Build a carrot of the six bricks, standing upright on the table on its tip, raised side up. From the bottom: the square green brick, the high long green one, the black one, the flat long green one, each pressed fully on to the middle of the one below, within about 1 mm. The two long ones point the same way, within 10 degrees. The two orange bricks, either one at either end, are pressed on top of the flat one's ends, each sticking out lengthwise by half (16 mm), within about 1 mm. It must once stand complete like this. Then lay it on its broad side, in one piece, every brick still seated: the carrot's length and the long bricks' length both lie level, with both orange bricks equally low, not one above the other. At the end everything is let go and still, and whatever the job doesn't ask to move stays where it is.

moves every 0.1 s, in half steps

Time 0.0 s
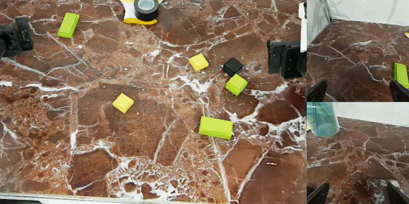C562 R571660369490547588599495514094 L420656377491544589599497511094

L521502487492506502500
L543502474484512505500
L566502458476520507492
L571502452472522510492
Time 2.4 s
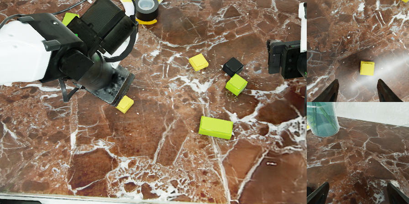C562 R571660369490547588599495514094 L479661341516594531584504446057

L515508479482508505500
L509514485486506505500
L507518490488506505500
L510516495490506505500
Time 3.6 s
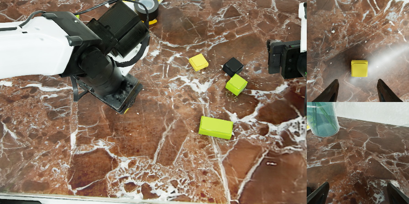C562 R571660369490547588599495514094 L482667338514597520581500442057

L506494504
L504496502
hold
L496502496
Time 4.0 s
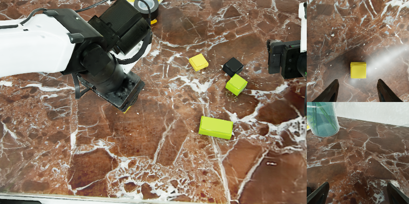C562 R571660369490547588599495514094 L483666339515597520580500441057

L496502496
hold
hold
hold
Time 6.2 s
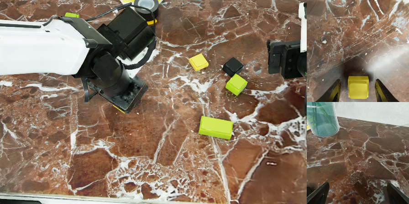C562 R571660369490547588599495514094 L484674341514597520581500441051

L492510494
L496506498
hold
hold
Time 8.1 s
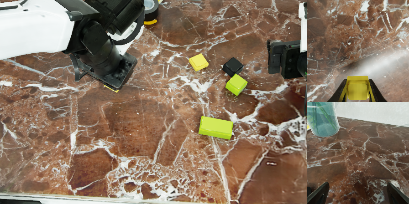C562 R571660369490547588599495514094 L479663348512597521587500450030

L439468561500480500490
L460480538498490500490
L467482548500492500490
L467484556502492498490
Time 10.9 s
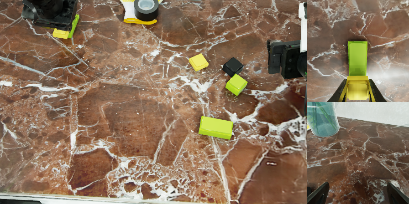C562 R571660369490547588599495514094 L448669383504597523598501481030

L500504508
L500500508
L500500506
L498500504
L498500504
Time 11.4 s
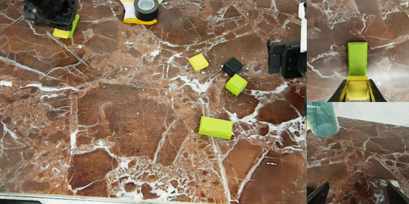C562 R571660369490547588599495514094 L448670384504597524598501481030

L500500504
hold
hold
hold
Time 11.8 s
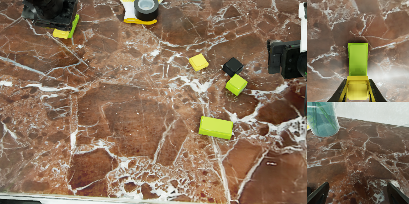C562 R571660369490547588599495514094 L448670384504597524598501480030

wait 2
L500502504
L502508506
L502508506
L502504504
hold
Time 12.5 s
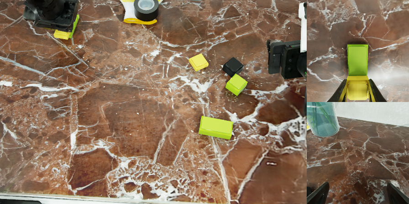C562 R571660369490547588599495514094 L448671384504597524598500480030

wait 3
L500500502
L500502502
hold
hold
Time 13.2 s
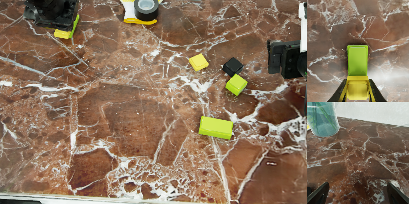C562 R571660369490547588599495514094 L448671385505597525598500480030

hold
L500504498
L500504498
L500504498
L500504498
L500504496
L500504498
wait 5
L500500498
L498500496
L498500494
L497500490
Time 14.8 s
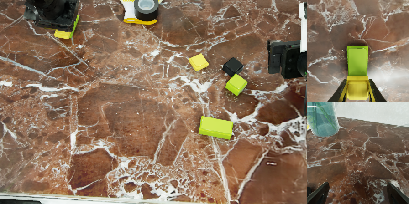C562 R571660369490547588599495514094 L448672385505597525598500480030

L497500490
L495500490
L495500490
L497500490
L497500490
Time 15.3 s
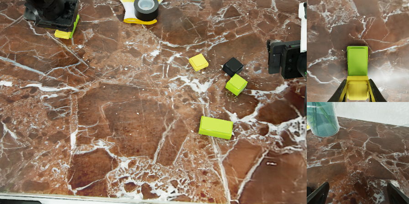C562 R571660369490547588599495514094 L448672385505597526598500480030

L497500490
L497500490
L497500490
L497500490
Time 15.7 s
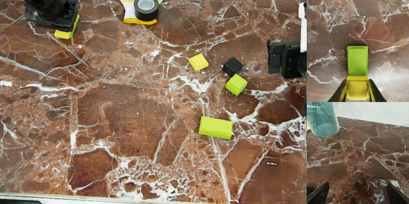C562 R571660369490547588599495514094 L448672385505596526598500480030

L498500494
L498500494
L498500496
L498500496
L498500496
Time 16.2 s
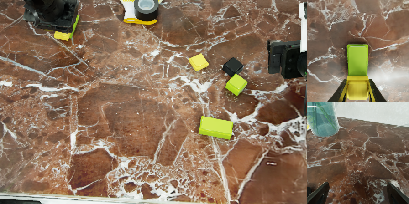C562 R571660369490547588599495514094 L448672384505597525598500480030

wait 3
L500500500
L500504498
L500508496
L498514494
L498518492
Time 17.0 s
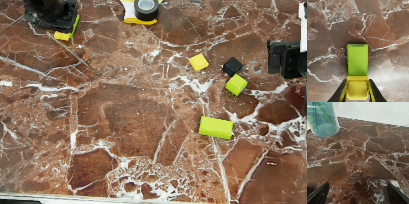C562 R571660369490547588599495514094 L448672384505596526598500480030

L497524490
L497524490
L497522490
L498516494
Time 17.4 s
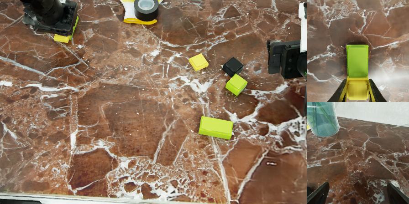C562 R571660369490547588599495514094 L448673383505596526598500480030

L498516496
L498516496
L500514496
L500514496
L498514496
L498514496
L500514496
L500514496
L498514496
L498514496
L498514496
L500486502
L502456506500500500490
L502456506
L503458516
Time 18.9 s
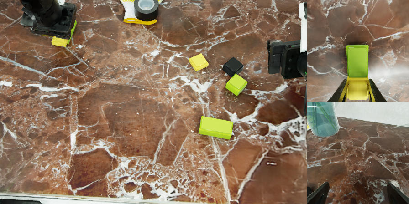C562 R571660369490547588599495514094 L447673380504598520598501480030

L505460526512500497490
L508460532514500497490
L508460534516500497490
L508458536516500495490
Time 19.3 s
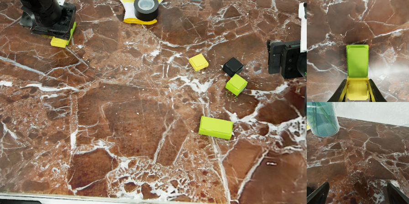C562 R571660369490547588599495514094 L447672380503598519598501480030

L518442527516496495490
L527428515514492497490
L549442489510482497490
L566466468506476498490
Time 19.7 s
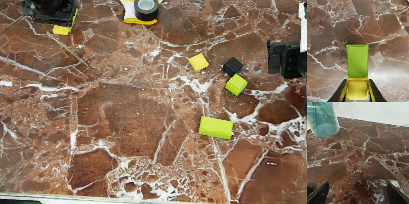C562 R571660369490547588599495514094 L451663381504597525599500484030

L575490452500470498490
L571506446498466500490
L563512442496462502490
L561510445498460502490
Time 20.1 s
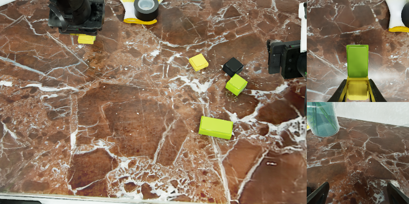C562 R571660369490547588599495514094 L465662373503597525600499494030

L542506458500466502490
L542506458502466502490
L546506455502466502490
L553506449502464502490
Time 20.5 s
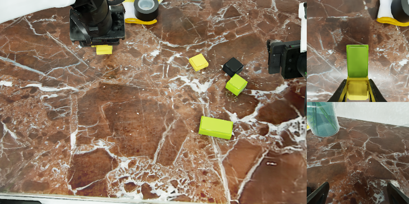C562 R571660369490547588599495514094 L474663366500597525600498507030

L544506458500470502490
L546506459500468504490
L550506461502466504490
L560508461502464504490
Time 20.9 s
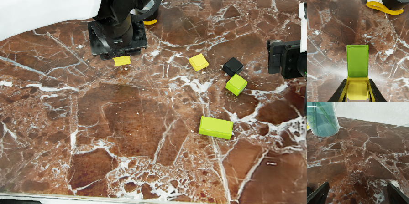C562 R571660369490547588599495514094 L484661359498597525598497519030

L548518465500472504490
L544524464498470506490
L546524459498466508490
L556520457498464508490
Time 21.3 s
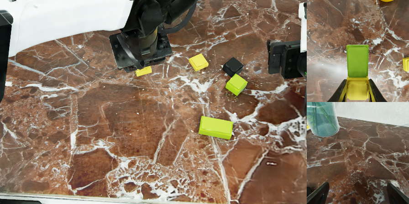C562 R571660369490547588599495514094 L495661353497597525595496530030

L548520461498472508490
L540522460498468508490
L532522462499466510490
L523524473499468510490
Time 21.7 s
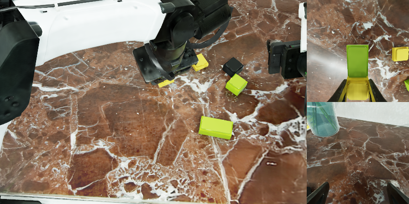C562 R571660369490547588599495514094 L503661348495597523592495540030

L517532475501478510490
L509540477501486510490
L501546486501490510490
L497550490501494510490
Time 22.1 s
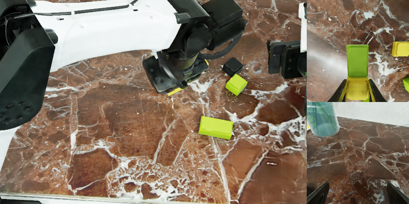C562 R571660369490547588599495514094 L508663344494597522588495547030

L494552494501494510490
L492548496501496510490
L490548495501498512490
L490550495501498512490
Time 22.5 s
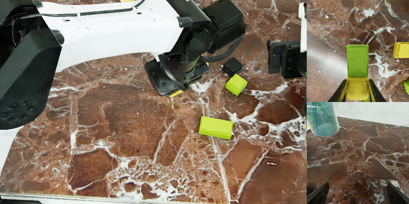C562 R571660369490547588599495514094 L508666344494597522588495548030

L488552493501498512490
L488554493501498512490
L488552493501498510490
L488544495501498510490
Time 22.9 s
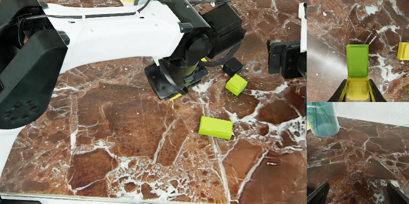C562 R571660369490547588599495514094 L508669344493597522588495548030

L488538495501498510490
L490534495501500510490
L488534495501500512490
L488534495501500512490
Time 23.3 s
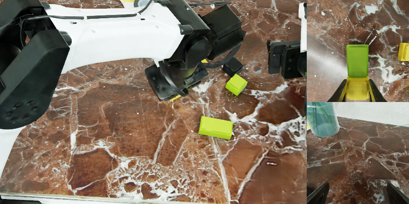C562 R571660369490547588599495514094 L508670344493597523588495548030

L488530493499498510490
L492518496500498506490
L496504500
hold
